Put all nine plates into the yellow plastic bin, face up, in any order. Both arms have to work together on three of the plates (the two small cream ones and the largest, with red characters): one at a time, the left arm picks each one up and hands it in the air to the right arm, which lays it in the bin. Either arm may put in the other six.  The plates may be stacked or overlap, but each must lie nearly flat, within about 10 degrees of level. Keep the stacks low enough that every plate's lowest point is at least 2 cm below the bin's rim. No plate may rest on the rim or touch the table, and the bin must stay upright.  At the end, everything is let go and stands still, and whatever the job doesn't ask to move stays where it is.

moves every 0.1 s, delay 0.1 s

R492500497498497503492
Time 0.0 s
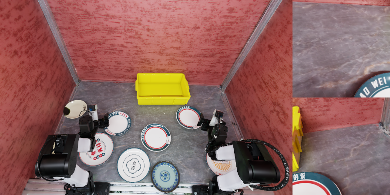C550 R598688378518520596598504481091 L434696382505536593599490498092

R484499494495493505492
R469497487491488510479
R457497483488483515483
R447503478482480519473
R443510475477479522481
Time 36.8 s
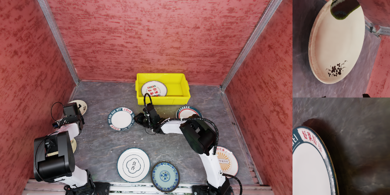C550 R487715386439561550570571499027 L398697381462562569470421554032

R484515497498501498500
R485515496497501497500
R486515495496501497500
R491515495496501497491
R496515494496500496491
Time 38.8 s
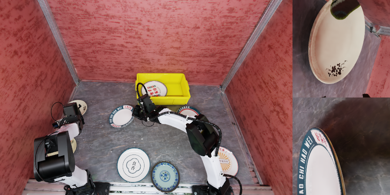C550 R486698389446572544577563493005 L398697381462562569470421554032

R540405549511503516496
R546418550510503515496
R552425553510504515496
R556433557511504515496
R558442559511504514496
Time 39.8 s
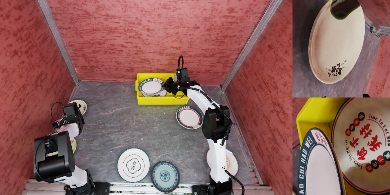C550 R533683430448565556566572478005 L398697381462562569470421554032

R515477532514496505496
R503480523514495505496
R497482520515496505496
R494474517515496506496
R494467517516497506496
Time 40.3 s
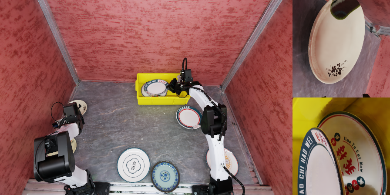C550 R540692437449566555567571477005 L398697381462562569470421554032

R495461517516497506496
R495460516516497506496
R496461515515497506496
R496462514514497506496
R496464513513497505496
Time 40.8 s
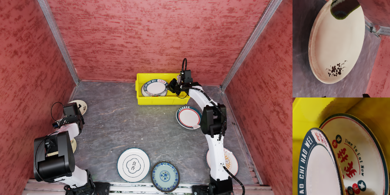C550 R539692438447564556566572480005 L398697381462562569470421554032

R497467511512498504496
R499470510510499503496
R501474509509500502496
R502478506506501501496
R503481504505501501496
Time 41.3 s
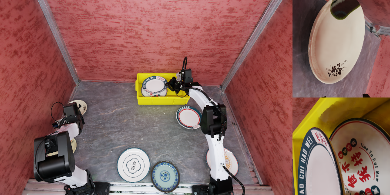C550 R537688440443558559564576487005 L398697381462562569470421554032

R503484503503501500496
R502486501
R500490501
R500497499
R500502499
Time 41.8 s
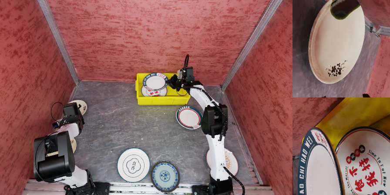C550 R538683441443554562563577490005 L398697381462562569470421554032

R500506498
R500507498
R500507498
R500506498
R500506499
R500505499
R500504499
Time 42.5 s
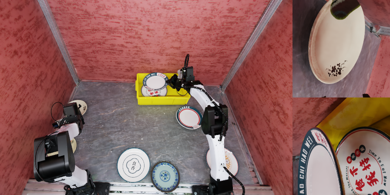C550 R538683441444555562563577489005 L398697381462562569470421554032

R499504500
R499503500
R499503500
R498514505500496500496
R496524510501493499496
R495540514501489499496
R496560514498486500496
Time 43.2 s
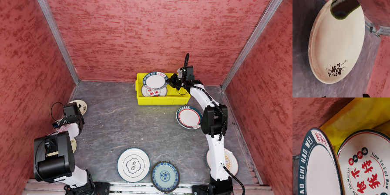C550 R537682443442553562564576494005 L398697381462562569470421554032

R498571508495487501496
R501571502493488502496
R501554497494490503496
R499535498497492504496
R496517498499494502514
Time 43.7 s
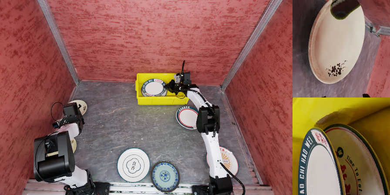C550 R537701446436556553565576498005 L398697381462562569470421554032

R494507499501496499513
R496507499504500491518
R498514496504503483508
R503515494506506476508
R502505495510507472500
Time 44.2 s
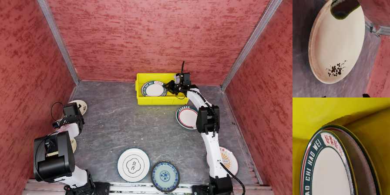C550 R538704446440559555570571500025 L398697381462562569470421554032

R503495497511506476500
R508495499509505480500
R512495501506503487500
R514495501503502492500
R514489500501501495500
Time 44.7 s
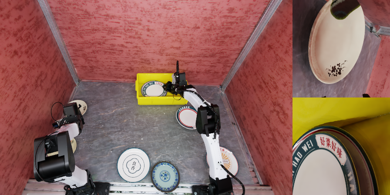C550 R538701445458565564585553503027 L398697381462562569470421554032

R513482499500501497500
R509472491501495496500
R505462485502490495500
R497460467500485496500
R490467452497483497500
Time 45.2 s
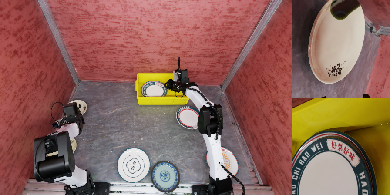C550 R540691443457564564587549509027 L398697381462562569470421554032

R483483431491481499500
R478498418487479500500
R474510409483478501500
R468514405482477502500
R467516403482477503500
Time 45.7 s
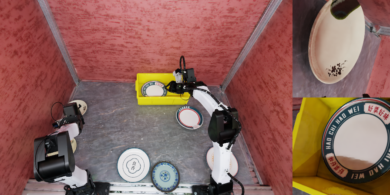C550 R535678418445566551583550525027 L398697381462562569470421554032

R469517402482477504500
R472517403482477504500
R473517403482477504500
R473518402482477504500
R474519400482477504500
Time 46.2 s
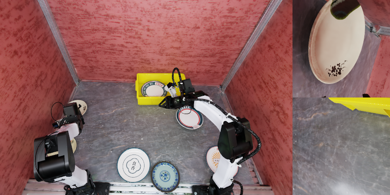C550 R524678384432569523572558538027 L398697381462562569470421554032

R475520400481478504500
R477520401481479504500
R480523412482482504500
R483526422483484504500
R487530443485488504500
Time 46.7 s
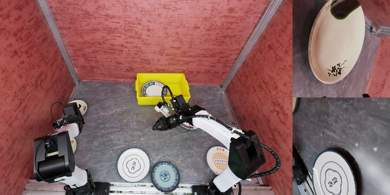C550 R514682348426567494557568546027 L398697381462562569470421554032

R490533460487492503500
R492536475490496502500
R493540483492498501500
R495534488492498500500
R498527491492499499500
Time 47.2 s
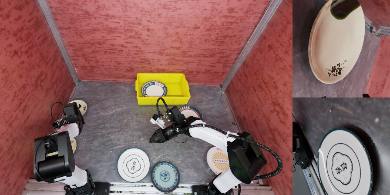C550 R510691337424563483550573546027 L398697381462562569470421554032

R500518491493499499500
R501516490492499498500
R503517488492499498500
R503517487491499497500
R503516488492499497500
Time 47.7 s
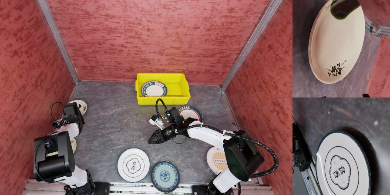C550 R509693337423562483549574546027 L398697381462562569470421554032

R502511492494499498500
R502506495496500499500
R502502497
R502501498
hold
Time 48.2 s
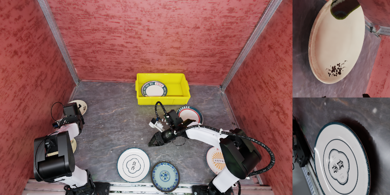C550 R509696334424562478550576542027 L398697381462562569470421554032

hold
hold
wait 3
R499510499
R497521497
R495533496
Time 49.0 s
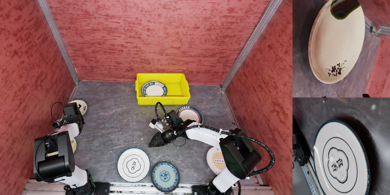C550 R510698333425562478550576541027 L398697381462562569470421554032

R492540497
R490536499504500501500
R489530503506500502500
R487521506507500503500
R488517507507501503500
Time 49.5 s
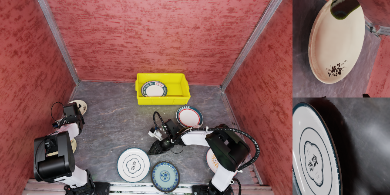C550 R509713329426562474552577538027 L398697381462562569470421554032

R487514505506501502500
R488514502506501500500
R489516498504501498500
R491517495503502497500
R492517493501503495500
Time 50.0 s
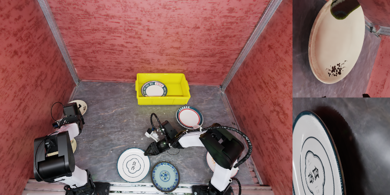C550 R504715329422558476546578542027 L398697381462562569470421554032

R493517491501503494500
R493517490500503494500
R494517490500503494500
R498517494500503493491
R501517496500503493491
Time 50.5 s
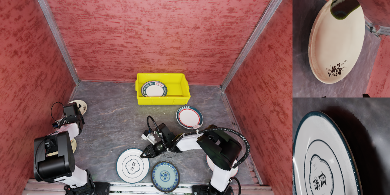C550 R499715325422558476545578544026 L398697381462562569470421554032

R504516498500503493476
R505514500500503494481
R503510500500502496494
R504511502502502495494
R504500502502502495494
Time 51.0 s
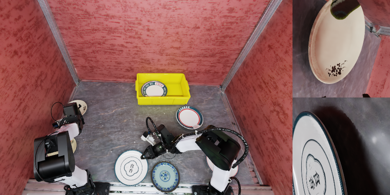C550 R499716324422558476546579541006 L398697381462562569470421554032

R504489502502502495494
R504468502502502495494
R504449503502502496494
R503443508503504498495
R502442513503505500495
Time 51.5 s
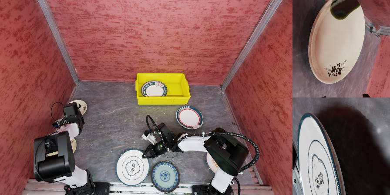C550 R501710324426564478552575540005 L398697381462562569470421554032

R505446529503509502495
R510448543502513503495
R518448565503519504495
R524446579504521505495
R526444586505522507495
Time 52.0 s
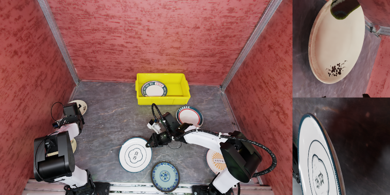C550 R506697337427568490562572532005 L398697381462562569470421554032

R526447587505521508495
R526455586504520508495
R527461585503520508495
R528460586504520510495
R529456588506520511495
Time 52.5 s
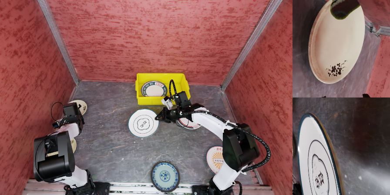C550 R519685372426565515567573513005 L398697381462562569470421554032

R528455590508521512495
R528456592509521513495
R527462594509520511495
R526465598510519509495
R524473596510518507495
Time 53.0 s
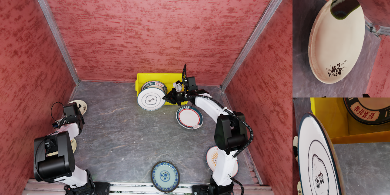C550 R531680406429560537563577495005 L398697381462562569470421554032

R523479589509517504495
R518489569506514503495
R514495554505512501495
R509501533504508502495
R505503524505505502495
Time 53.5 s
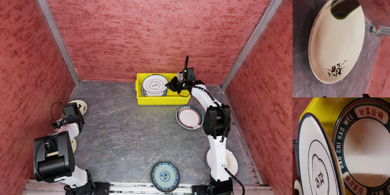C550 R537685434438560551561577485005 L398697381462562569470421554032

R504493517507503503495
R502481516510502504495
R501473515511501504495
R501470514512500504495
R500469514511500504495
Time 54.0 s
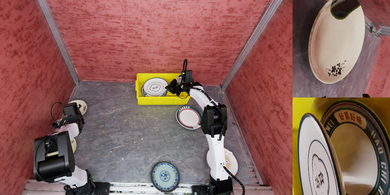C550 R538692435441563551562576479005 L398697381462562569470421554032

R500470514511499504495
R500471512510499504495
R501473511509499503495
R500476508508499503495
R500482505506499502495
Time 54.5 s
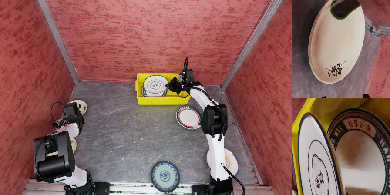C550 R538689438440558554560578483005 L398697381462562569470421554032

R498489501503499501495
R498492499
R499494498
R499494499
R500496498
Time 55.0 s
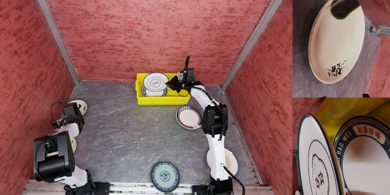C550 R538686439438555556559579486005 L398697381462562569470421554032

R499496498
R500497498
R500497498
R500497498
R500498499
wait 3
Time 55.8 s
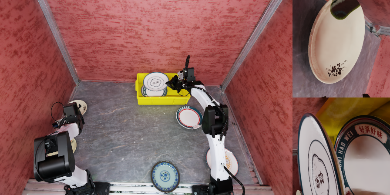C550 R538685439438555556559579486005 L398697381462562569470421554032

hold
hold
R499508506503495500495
R498516511505491499495
R497531515506486499495
R499558515504483499495
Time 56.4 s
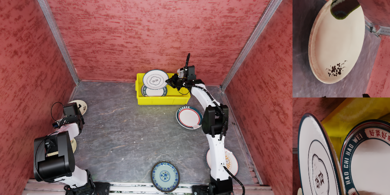C550 R537679441436551557560580496005 L398697381462562569470421554032

R502581508498484499495
R503588500495485500495
R502573496495488501495
R500551495497490502495
R497528497499494500514
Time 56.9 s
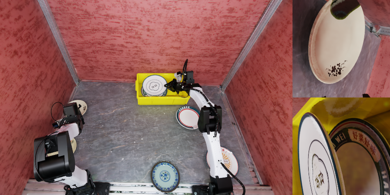C550 R537697444427550547560580507005 L398697381462562569470421554032

R496517498500496499512
R498517497500499491518
R500523494498502484508
R505525493498504477508
R507521491498505474500
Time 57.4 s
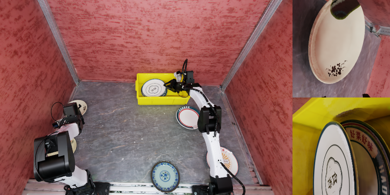C550 R538697445430552548564575513025 L398697381462562569470421554032

R508513491499504476500
R511507492500504480500
R513502494499503486500
R514502495497502491500
R515504493495502494500
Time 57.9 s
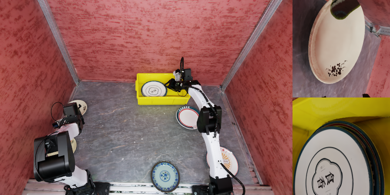C550 R539694444443563553579560514027 L398697381462562569470421554032

R516505492493502495500
R522504487492500496500
R529496484493499497500
R543497474492498498500
R552497464491498499500
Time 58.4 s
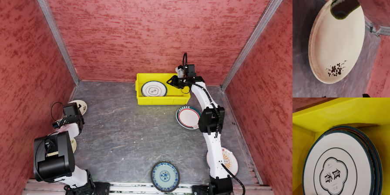C550 R544685442444563553580558516027 L398697381462562569470421554032

R561502453489498501500
R566505448490498502500
R567514443490498504500
R566520441489497505500
R563526440489497506500
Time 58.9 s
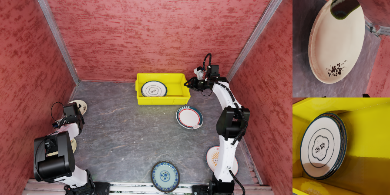C550 R571676426443564552579560513027 L398697381462562569470421554032

R560529440489497507500
R556534437489497508500
R554536437489497509500
R541538443489497509500
R529539450489496509500
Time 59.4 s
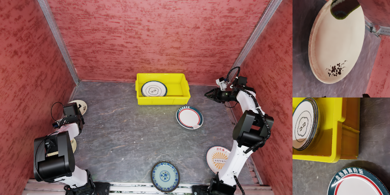C550 R600679407441563551576564509027 L398697381462562569470421554032

R510541461490495509500
R499543470490496509500
R488550478490496509500
R485554483491497508500
R487546488492498507500
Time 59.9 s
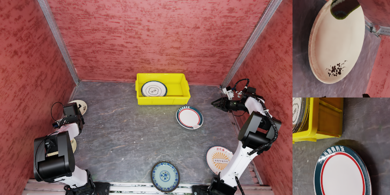C550 R607687398438562548574567509027 L398697381462562569470421554032

R490537490492499506500
R491529491492499506500
R490529490491499507500
R490529488490499507500
R489530487489499507500
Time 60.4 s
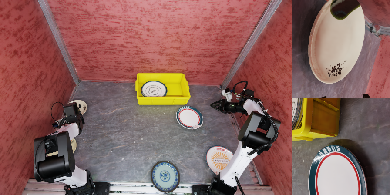C550 R607690398438561549574566511027 L398697381462562569470421554032

R490528488490499506500
R493521491492500505500
R496510494495500503500
R499501498
hold
